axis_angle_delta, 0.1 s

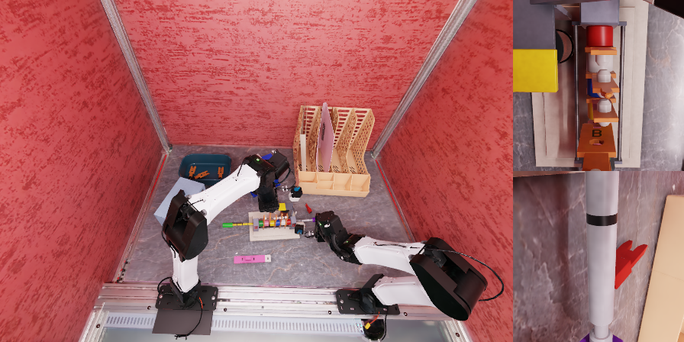R 286 -175 55, 78 7 -63, 62 6 78, 35. L 267 25 171, 3 -25 -97, -100 -10 0, 15. Camera -135 86 872, 63 0 -77, 2 -100 2

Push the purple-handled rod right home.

right gripper: 3.4
left position: 0.0 -0.1 -0.7; rotation: -0.73 -0.03 -0.69 0.6; gripper: 0.0
